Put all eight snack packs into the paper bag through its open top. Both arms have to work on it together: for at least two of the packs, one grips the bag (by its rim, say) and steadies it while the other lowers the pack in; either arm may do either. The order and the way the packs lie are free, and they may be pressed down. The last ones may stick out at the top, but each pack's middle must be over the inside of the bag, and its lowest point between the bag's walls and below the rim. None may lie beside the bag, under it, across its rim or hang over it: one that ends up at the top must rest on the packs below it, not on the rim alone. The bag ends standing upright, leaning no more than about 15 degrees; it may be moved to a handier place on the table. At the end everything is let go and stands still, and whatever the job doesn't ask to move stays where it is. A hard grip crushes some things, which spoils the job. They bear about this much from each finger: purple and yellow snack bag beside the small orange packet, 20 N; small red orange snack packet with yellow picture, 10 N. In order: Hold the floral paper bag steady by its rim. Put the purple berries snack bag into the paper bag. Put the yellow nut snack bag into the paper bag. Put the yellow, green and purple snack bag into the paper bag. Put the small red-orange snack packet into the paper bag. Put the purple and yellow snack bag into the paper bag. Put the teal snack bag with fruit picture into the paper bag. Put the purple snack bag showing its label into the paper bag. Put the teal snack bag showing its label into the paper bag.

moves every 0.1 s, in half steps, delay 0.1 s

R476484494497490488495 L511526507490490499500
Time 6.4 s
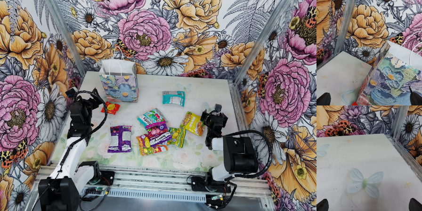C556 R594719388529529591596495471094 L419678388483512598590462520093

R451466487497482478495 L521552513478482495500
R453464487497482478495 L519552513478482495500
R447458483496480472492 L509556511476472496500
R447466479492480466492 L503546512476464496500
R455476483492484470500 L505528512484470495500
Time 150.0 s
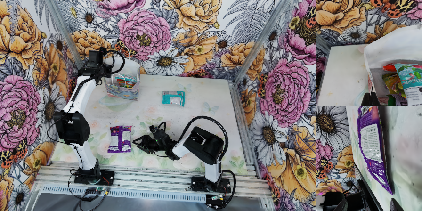C556 R479734342409537518536593490049 L434678431495563578599515494003

R465516512505500508500
R459506515505500508500
R455506515
R451506513
R453508513
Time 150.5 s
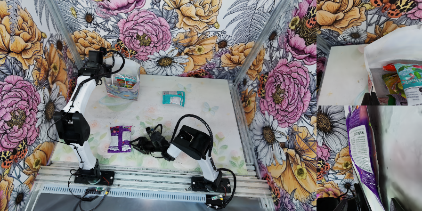C556 R472738343407533519532594493049 L434678431495563578599515494003

R457508511498502494500
R463508512498502494500
R465508510496502494500
R473508510496502496500
R481506509496502496495
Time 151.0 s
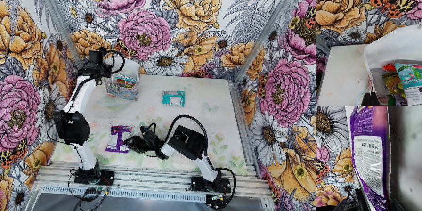C556 R464738345407533519532594493049 L434678431495563578599515494003

R486504507498502496495
R490498507498502496492
R490488507500502496492
R490480507500500498492
R490468507500500500492
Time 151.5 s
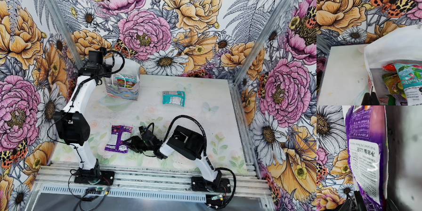C556 R463740345408535519534594491038 L434678431495563578599515494003

R490466507500500500492
R490464507502500502492
R488462507502500504492
R487462509504500506492
R487460509505500508492
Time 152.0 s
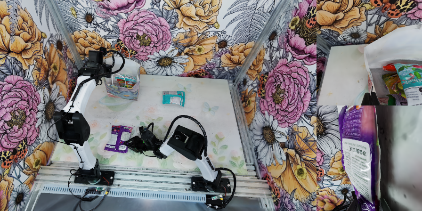C556 R463741345409538518537592489024 L434678431495563578599515494003

R487458509505500508492
R488460507505500508492
R490470507504500506493
R494484504502500504494
R498498500500500500495
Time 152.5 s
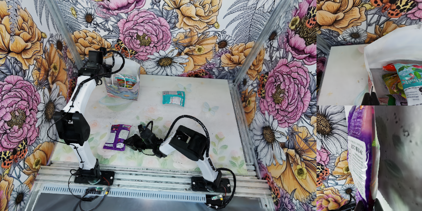C556 R462736346409536519534593491011 L434678431495563578599515494003

R500498500500500502495
R500498500500500502495
R500498500502500502495
R498498500502500502506
R500498500
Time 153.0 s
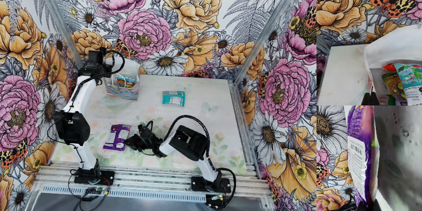C556 R462736346409536519535593491008 L434678431495563578599515494003

hold
hold
hold
R506468500
R512440499
R514432497
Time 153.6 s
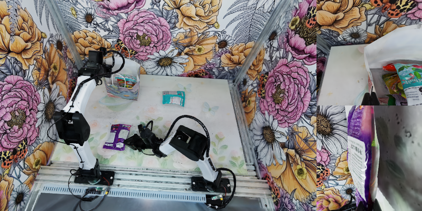C556 R462734346408535519534594491009 L434678431495563578599515494003

R532430500506498494500
R550448501507498484500
R562470500504498476500
R581486507510498471500
R591500508512496467500
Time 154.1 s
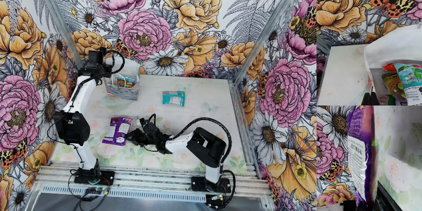C556 R466715346408532522533595498009 L434678431495563578599515494003

R601510505515494461500
R576520499510492467500
R576518495512490467500
R580518493512490465500
R596514496514490463500
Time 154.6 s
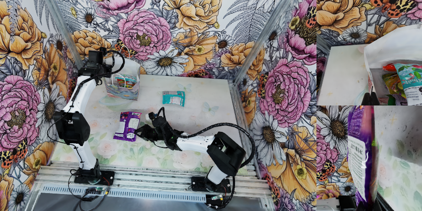C556 R480710349413542527545589508009 L434678431495563578599515494003

R576512497510492471500
R576510497512490469500
R580514493512490465500
R588506496514490463500
R588486502518490465500
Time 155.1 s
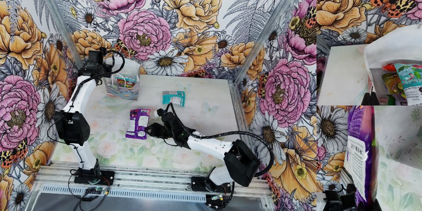C556 R494706351420551531558579519009 L434678431495563578599515494003

R583476507522488462500
R567476506520488467500
R563466510522488464500
R565462512524488462500
R555470510518490467500
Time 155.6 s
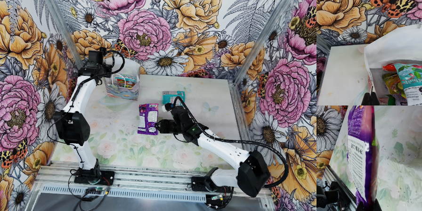C556 R507698355427558537569564534009 L434678431495563578599515494003

R549458513522490466500
R543454513524488464500
R537462510518490469500
R529454516520490469500
R525456518520490465500
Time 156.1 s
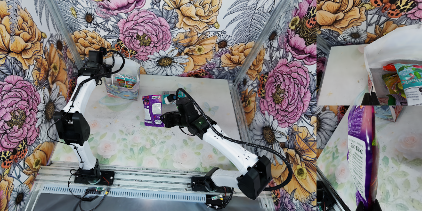C556 R513686359434561544575546548009 L434678431495563578599515494003

R519462519516492467500
R515458521518492467500 L517488481509500507498
R515460521518492465500 L536478462515500515498
R513466519514492467500 L539474455517500517498
R509458519518490467500 L550468445522500523498
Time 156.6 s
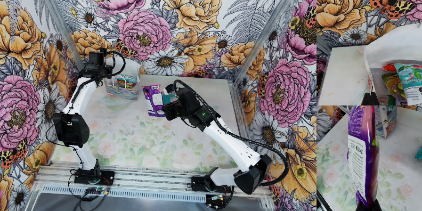C556 R514672364441562553578525558009 L436677429493560580598518495003

R509454519518488465500 L552470440522500525498
R507462516516490467500 L544474445519498521498
R507458518518490467500 L546476445519498521498
R509458519518490463500 L544478441519498521498
R507466520516492467500 L540482445519498517498
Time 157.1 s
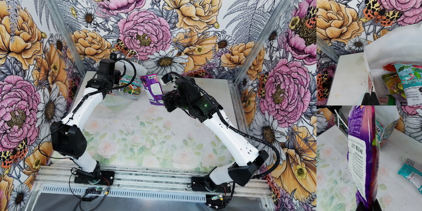C556 R514657369447560560576503565009 L446672420487548587595531497003

R504464526518490465500 L537484447517498517498
R500468530519490461500 L531486452517498515498
R498480528514492467500 L523488460513498511498
R492516527506494474500 L523490460513498511498
R486550527497496480500 L525490458515498513498
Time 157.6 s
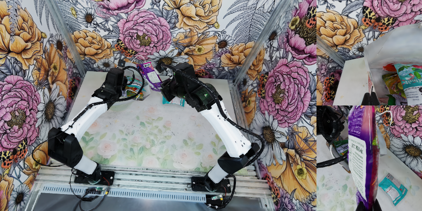C556 R512644376452555568571480567009 L454670413483538591591541500003

R474568534495498484500 L531490450517498515498
R465578542493498488500 L533490450517498515498
R459584551499498492500 L522492462513498511498
R456582557504498496500 L508492473508498505498
R463562549506498498500 L499492482506498502498
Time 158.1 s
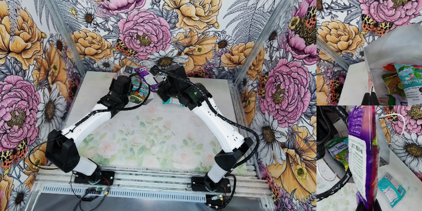C556 R508655381455559567568475569009 L460670407481529594588548503003

R462552555510494497500 L495492484
R462546559514490497500 L495492484
R467544552512492495500 L495492484
R471544552507488491500 L495492486
R475538552503488492500 L497490490
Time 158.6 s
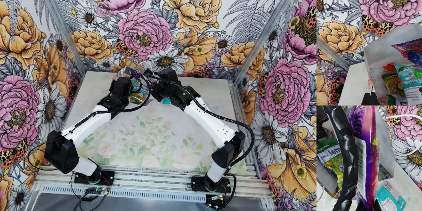C556 R502664389454556569564468570009 L460670405481528594588548504003

R481532549501486492500 L496490496
R484520537502488494500 L496492498
R486508529502488496500 L496492498
R486504525502488498500 L496492498
R486506525500490498500 L498492500
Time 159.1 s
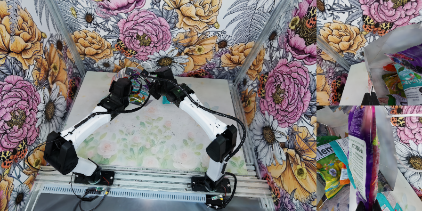C556 R499669396453557567558463572009 L460670405480527594587549504003

R490514525498490496500 L498494500
R489520523496490496500 L500494500
R491522521496490496500 L500494500
R491522521496492496500 L500496500
R495520514494494496500
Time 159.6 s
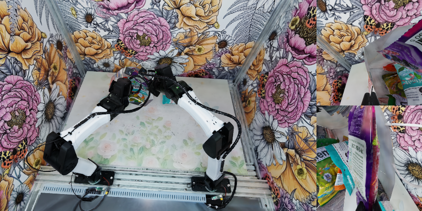C556 R497669400451557566554460574009 L460669404480527594587549505003

R497516510494494498500
R498516506494496498500
R500516504492498499500
R500516504492498499500
R500518504492498499500
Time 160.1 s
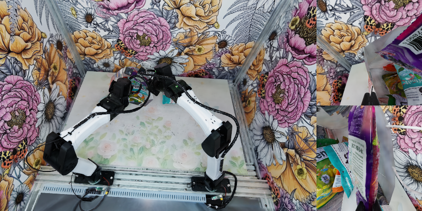C556 R496669401450556566552459575009 L460669404480527594587549505003

R502518502492498499500
R502516500494498498500
R500510500
R498502498
hold
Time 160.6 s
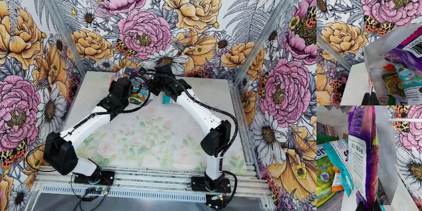C556 R497671402450559564552461576009 L460669404480527594587549505003

hold
hold
hold
R498502498500500500523
R498500498500500500523
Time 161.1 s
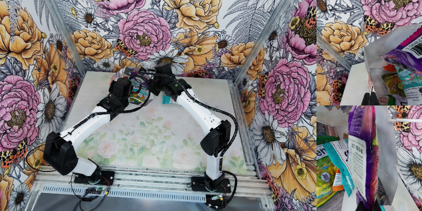C556 R497671402450559563551461577013 L460669404480527594587549505003

R500500500500502500514
L500496502
R504506500 L502494502
R504506500 L502494502
R521488485498502500500 L500494502
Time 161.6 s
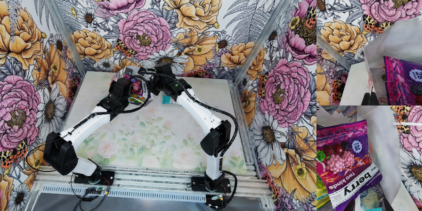C556 R496670402449558563551461577031 L460670404480528594587549504003

R540470467496504502500 L500494502
R547460457494504502500 L500494502
R564480466483508511500 L500494502
R571512481471510522500 L500494502
R570552495462512527507 L479496523493500492498
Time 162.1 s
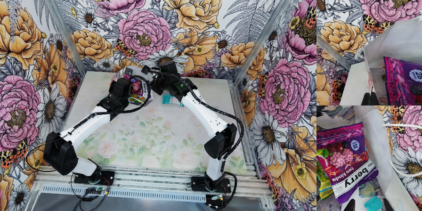C556 R502665399448557564554464576031 L460670404480528594587549504003

R560570502458512527507 L461498545485500485498
R534550496468508526500 L457496549483500483498
R528534494470506530500 L452506557481500481498
R530530496472506532500 L458522559475504480498
R530522498476506528500 L473534550473508482498
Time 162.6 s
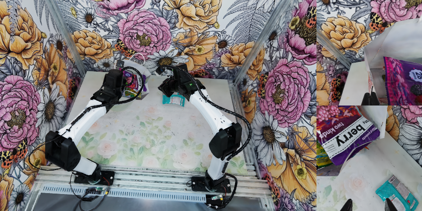C556 R514677401446564555565490575037 L451667412480533592591541505003

R536528500472508530507 L471544552469508480498
R536532500470508532507 L469546552466510476498
R528530494474506528500 L481540541472510478498
R534540498470508528500 L482538537475508480498
R534546500468508532500 L488538531477510479498
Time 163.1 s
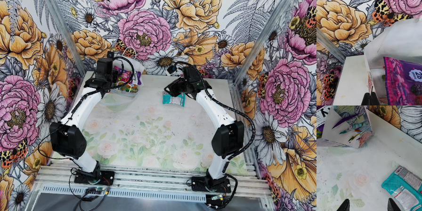C556 R523684404441563550571512569044 L441670422483546587595532502003

R542560505462508537505 L488540535474512478498
R551572509456510537505 L484544535474510478498
R549578511454510539505 L482546533474508478498
R542580505452510539500 L484550529472508478498
R540576503453508541500 L497546516477510481498
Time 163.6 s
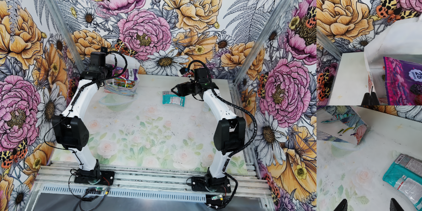C556 R534693409433560544573540556050 L434673430487554583597524500003

R540572503455508541500 L510540503481510483498
R542572503455508541500 L520536493483512487498
R542574501453510541500 L524532492485512487498
R542572501453510541500 L522528495485512489498
R542570501453510543500 L520528495487510489498
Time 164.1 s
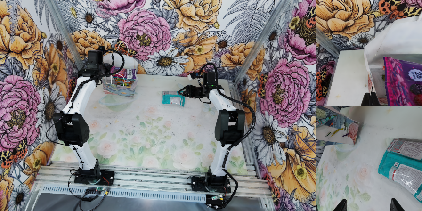C556 R546706413425554538566567535050 L432675432489558581598520499003

R544566503455510543500 L518526495487508491498
R544560505457510543500 L512522495489506493498
R541548507461508541500 L508516497492504495498
R534536506464508538500 L504510498
R526528500468506534500 L502506498
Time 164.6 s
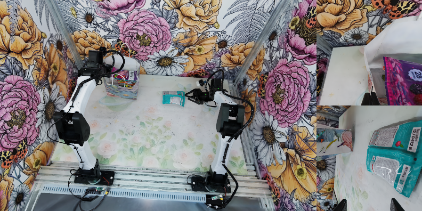C556 R557720417418545534551585510050 L434677432494562578599516494003

R511518489476502526500 L500504498
R507516489477500524500
R505514490477500522500
R509518491477500520500
R511522487477502520500
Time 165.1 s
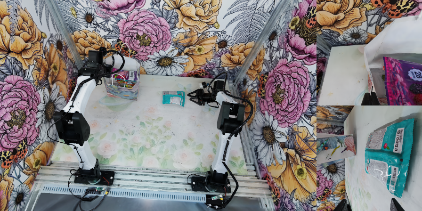C556 R562724420414539533542591500050 L434678431495563578599515494003

R511520487479502517500
R509518487479502517500
R507518489481500517500
R507516489481500517500
R503512486483500515500
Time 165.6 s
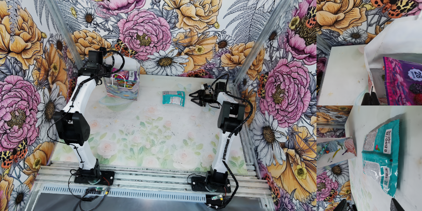C556 R564727421413537533537593493050 L434678431495563578599515494003

R499508484485500513500
R497506482487498511500
R497506482489498511500
R497506484489498511500
R497506484489498509500
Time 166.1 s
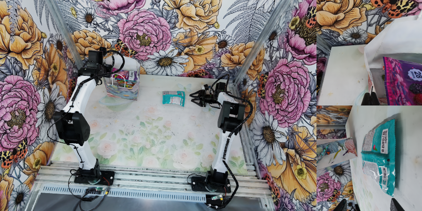C556 R565727421412536532535593491050 L434678431495563578599515494003

R497508486491498509500
R497506490494500504500
R500502496
hold
hold
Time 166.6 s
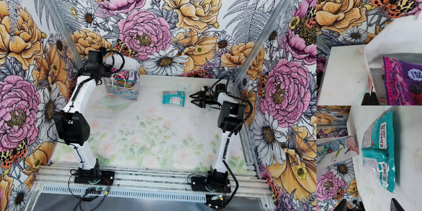C556 R565728419411534530531594487050 L434678431495563578599515494003

hold
R494522500
R488544503
R482554507
R479562509
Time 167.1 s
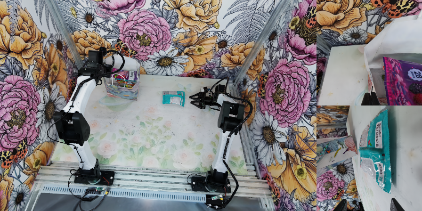C556 R565731419411534531531594486050 L434678431495563578599515494003

R471554514
R461540515
R451522519
R445512524
R449512521
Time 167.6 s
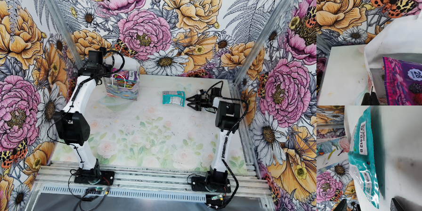C556 R559738420410532530529595487050 L434678431495563578599515494003

R457512521
R467514522500504494500
R471514522500504494500
R477514518500504494500
R483512515500504494495
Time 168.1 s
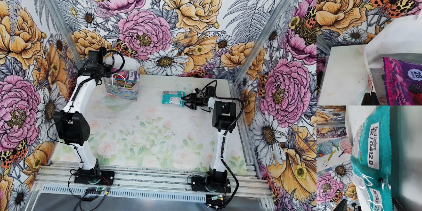C556 R552738422410531529529595487050 L434678431495563578599515494003

R487510513500504494495
R491504513502504494492
R489498511502502494492
R489490511502502494492
R489482509504502494492
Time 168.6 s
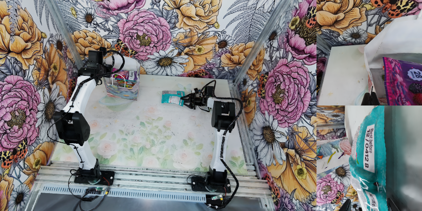C556 R551738423410532530529595485039 L434678431495563578599515494003

R491482511504502494492
R493482511504502494492
R493482511504502494492
R493482511506502494492
R493480513506502494492
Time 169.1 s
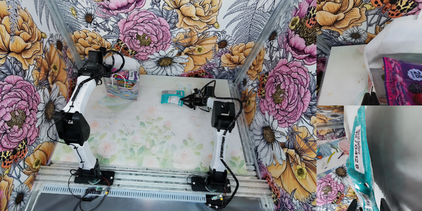C556 R551738423410532529529594484025 L434678431495563578599515494003

R491480513506500494492
R493480513506500496492
R495478510508500497492
R499480508508500497494
R502482506506500500494
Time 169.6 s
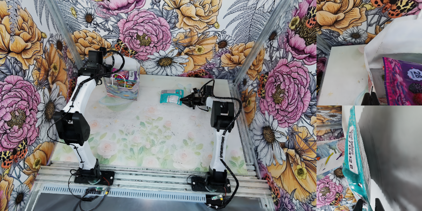C556 R550738423411535529531594484014 L434678431495563578599515494003

R502482506506500500495
R500484504504500502495
R500488504504500502506
R500490502
R500494502
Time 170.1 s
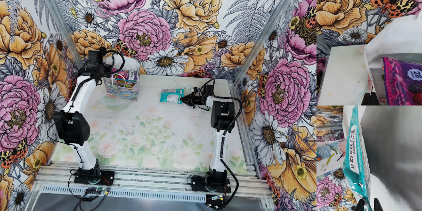C556 R550737424411535531532594485011 L434678431495563578599515494003

hold
hold
hold
hold
hold
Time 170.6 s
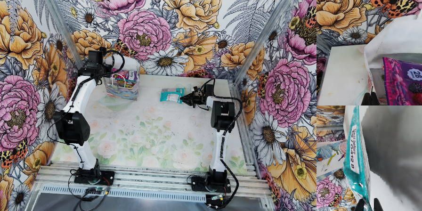C556 R550736424411535531532594486012 L434678431495563578599515494003

R500502496
R504472494
R507442491
R509432491
R503418488508496495500
R501416484511494491500
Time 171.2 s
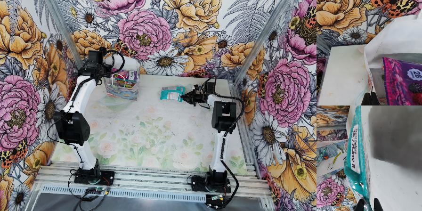C556 R550729424411534531532594487012 L434678431495563578599515494003

R499422478513492487500
R488426473521492479500
R478432467528490470500
R480460471522492472500
R472470466522490470500
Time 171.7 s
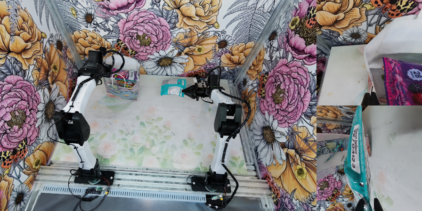C556 R548709420413537533540592503012 L434678431495563578599515494003

R473480462522492466500
R484498469514496471500
R482482469520494469500
R480472469526494466500
R484484475518496471500
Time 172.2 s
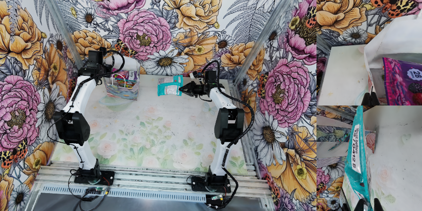C556 R542699414417543534552583521012 L434678431495563578599515494003

R480476471522494468500
R480474471526494464500
R489488479518496469500
R484476475524494466500
R484470473526494464500
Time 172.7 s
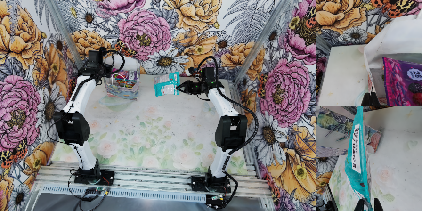C556 R537688408421549538561569538012 L434678431495563578599515494003

R489478483522496468500
R485462481526496468500
R485452481532496464500
R489464489526498468500
R485452485530496468500
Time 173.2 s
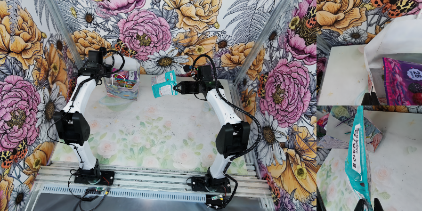C556 R531680401427555541568552551012 L434678431495563578599515494003

R487448485532496466500
R493466490526498468500
R489456485530498466500
R487450483534498464500
R493462490526500468500
